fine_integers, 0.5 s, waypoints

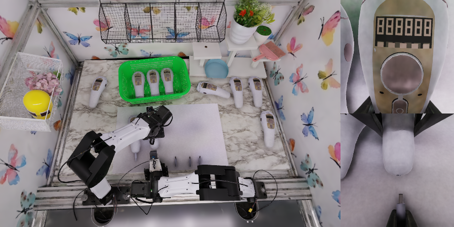R 142 86 16, 80 4 -60, 8 -100 3, 9. L 274 100 40, 24 4 -97, 12 -99 -1, 52. Camera -39 40 894, 44 -3 -90, -3 -100 2
14216,8580,1593,-27985,-1320,-14075,925,27450,9976,3990,-30901,-1815,-3865,5213

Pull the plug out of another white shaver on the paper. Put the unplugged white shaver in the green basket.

12518,7096,1728,-28774,-1168,-12124,0,27755,8525,12437,-31148,-1930,-5979,1203
